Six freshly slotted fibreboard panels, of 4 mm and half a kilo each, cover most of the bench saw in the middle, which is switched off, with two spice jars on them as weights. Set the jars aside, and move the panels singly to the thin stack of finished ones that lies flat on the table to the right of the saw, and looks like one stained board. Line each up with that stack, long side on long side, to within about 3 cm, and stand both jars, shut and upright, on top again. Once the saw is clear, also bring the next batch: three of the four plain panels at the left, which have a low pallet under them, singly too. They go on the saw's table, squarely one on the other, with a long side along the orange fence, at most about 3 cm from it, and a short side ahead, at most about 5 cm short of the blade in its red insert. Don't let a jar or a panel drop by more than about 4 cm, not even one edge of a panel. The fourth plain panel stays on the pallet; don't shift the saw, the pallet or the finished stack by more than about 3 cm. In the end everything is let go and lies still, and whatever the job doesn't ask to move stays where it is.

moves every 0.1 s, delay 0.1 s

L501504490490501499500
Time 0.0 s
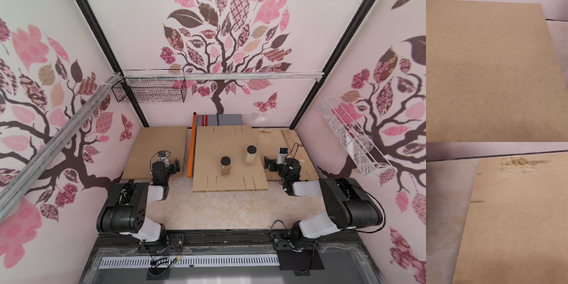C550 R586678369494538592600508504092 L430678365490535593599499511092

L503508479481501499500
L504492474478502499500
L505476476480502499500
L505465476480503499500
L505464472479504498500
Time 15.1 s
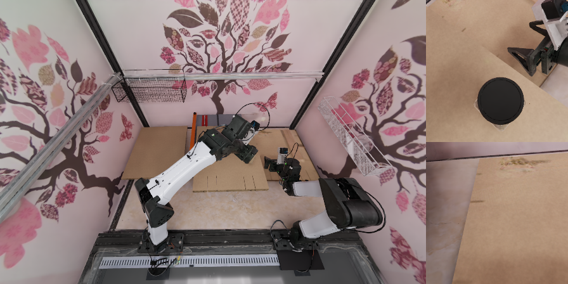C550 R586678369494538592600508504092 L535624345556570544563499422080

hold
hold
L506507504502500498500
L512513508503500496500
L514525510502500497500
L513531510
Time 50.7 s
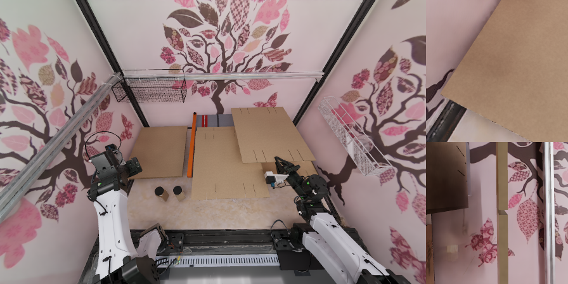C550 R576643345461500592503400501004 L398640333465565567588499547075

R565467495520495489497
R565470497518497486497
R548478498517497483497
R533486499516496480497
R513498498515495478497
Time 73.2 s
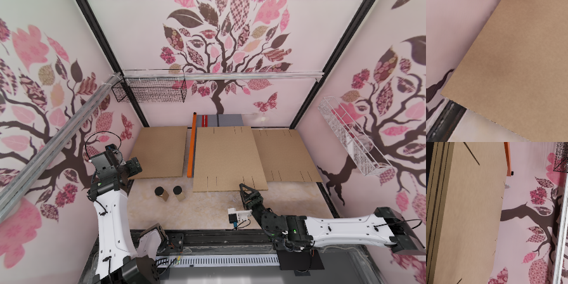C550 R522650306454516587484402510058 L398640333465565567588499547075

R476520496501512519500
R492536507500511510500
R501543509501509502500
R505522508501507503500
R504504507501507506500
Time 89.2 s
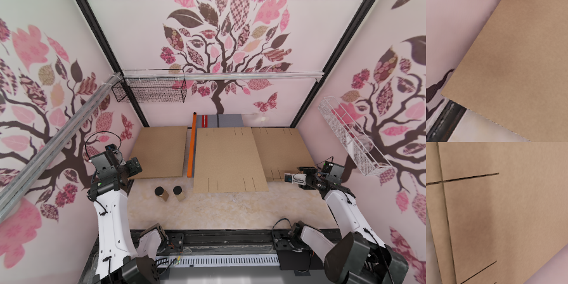C550 R611672339499573569501431573058 L398640333465565567588499547075

R489444513533498502500
R485440509536498503500
R473454500529497504500
R463468494522497504500
R445479489516493504500
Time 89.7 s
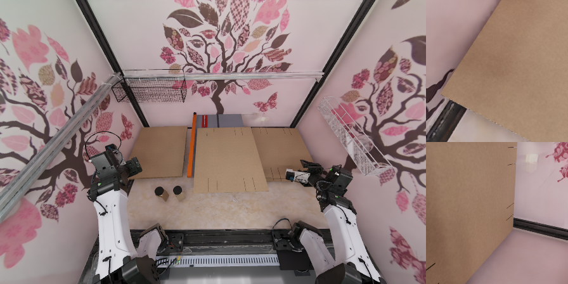C550 R605654341497544590500410544058 L398640333465565567588499547075

R435485486513492503500
R436486486512492503500
R441485487512495504500
R450488488510499504500
R455486488511502505500
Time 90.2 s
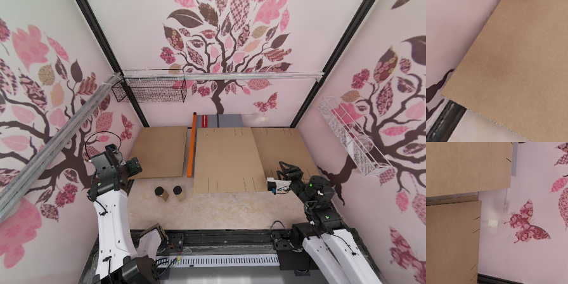C550 R572647334471527592492404526058 L398640333465565567588499547075

R461483486512506506500
R465482485512509508500
R465484480510511509500
R464485476509513511500
R459487467507512511500
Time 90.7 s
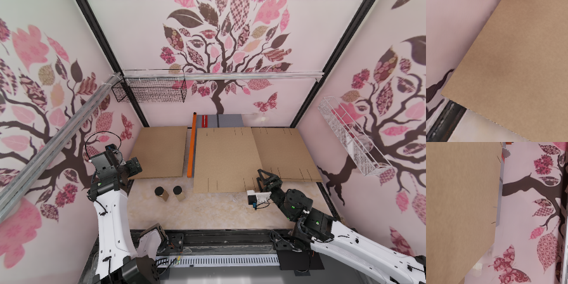C550 R546645322457519588490402516058 L398640333465565567588499547075

R454487461506512513500
R452488460505511515500
R449483461504510519500
R465504480502511520500
R480523496501511519500
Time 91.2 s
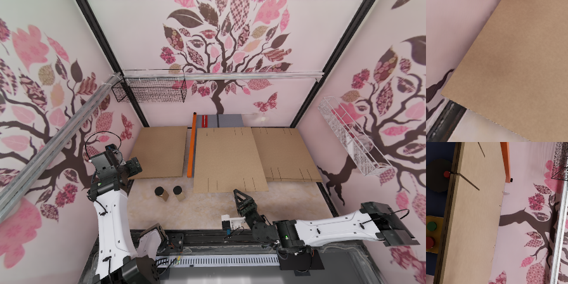C550 R519651303454516587485402510058 L398640333465565567588499547075

R497538507501510510500
R505543510501509502500
R508521509501507504500
R507503506501506507500
R507493504501505509500
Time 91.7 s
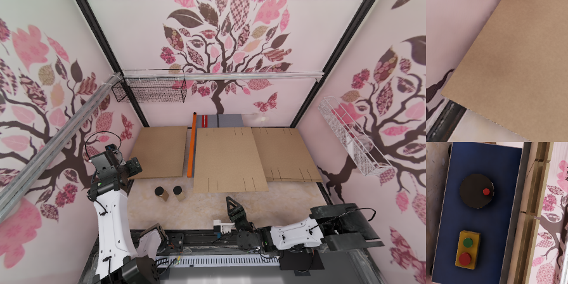C550 R515667303459515590483402509058 L398640333465565567588499547075

R507493504501505507500
R508495504501505505500
R508497504501505503500
R507498503501504502500
R505499503500503502500
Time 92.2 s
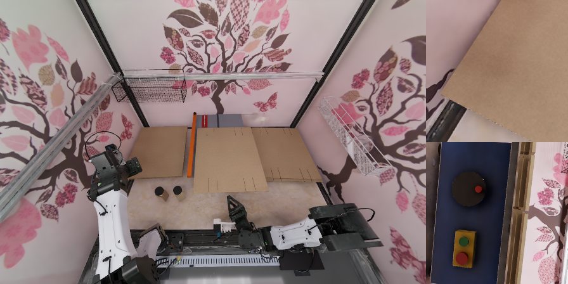C550 R516665303461512591489401508058 L398640333465565567588499547075

R503500502
hold
hold
hold
hold
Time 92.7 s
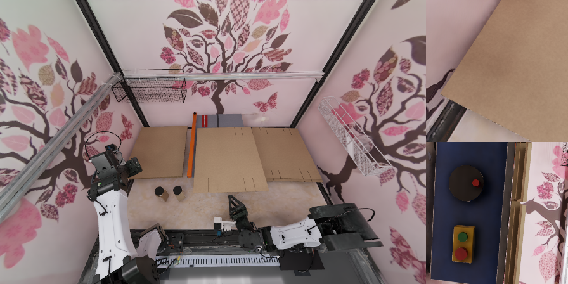C550 R516665304463512592491401509058 L398640333465565567588499547075

R494498510500496500500
R488496521501493501500
R489495533501493502500
R489496536501493502500
R491501526501495504500
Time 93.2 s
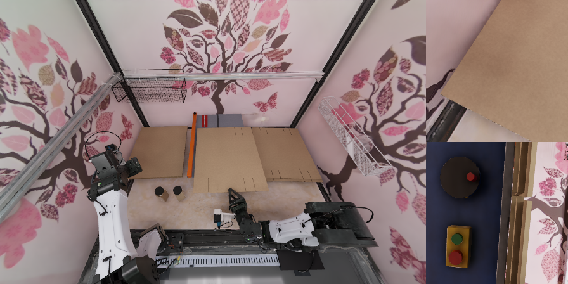C550 R517665313464512593492401509058 L398640333465565567588499547075

R491507515502496505500
R493521504501497502500
R497529501501498501500
R500522493500499499500
R504525486499500491500
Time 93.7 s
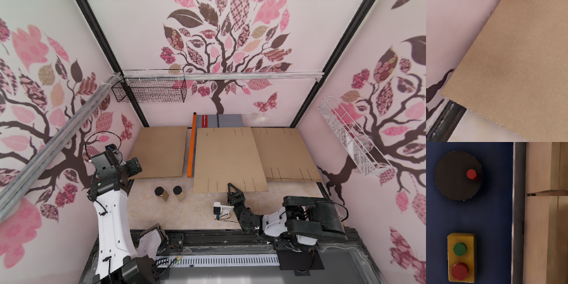C550 R516670320465507593500400508059 L398640333465565567588499547075

R506524480498499487500
R507525476498499485500
R506525474498498485500
R505524473498498485500
R503521473498497485500
